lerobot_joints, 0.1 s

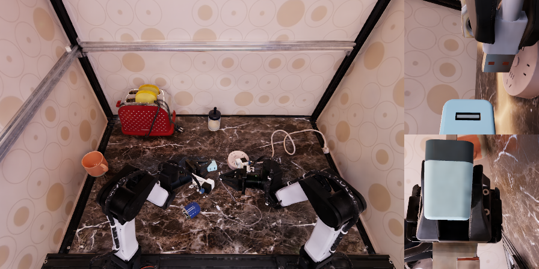R joints 25 103 30 62 -55 93, 287 -24 127, 18 98 -12, -23 -7 -97, 13. L joints -27 108 32 69 31 79, 348 34 120, 53 -84 -12, -28 -4 -96, 27. Camera -124 62 885, 64 0 -77, 0 -100 1
{"right_j1.pos": 24.8, "right_j2.pos": 103.3, "right_j3.pos": 30.4, "right_j4.pos": 61.7, "right_j5.pos": -54.7, "right_j6.pos": 92.7, "right_grip.pos": 14, "left_j1.pos": -27.0, "left_j2.pos": 107.8, "left_j3.pos": 31.5, "left_j4.pos": 68.6, "left_j5.pos": 30.6, "left_j6.pos": 79.2, "left_grip.pos": 29}

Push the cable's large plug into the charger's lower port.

{"right_j1.pos": 24.5, "right_j2.pos": 102.1, "right_j3.pos": 31.0, "right_j4.pos": 64.0, "right_j5.pos": -54.5, "right_j6.pos": 92.3, "right_grip.pos": 0, "left_j1.pos": -27.1, "left_j2.pos": 108.3, "left_j3.pos": 31.7, "left_j4.pos": 69.5, "left_j5.pos": 30.5, "left_j6.pos": 78.8, "left_grip.pos": 0}
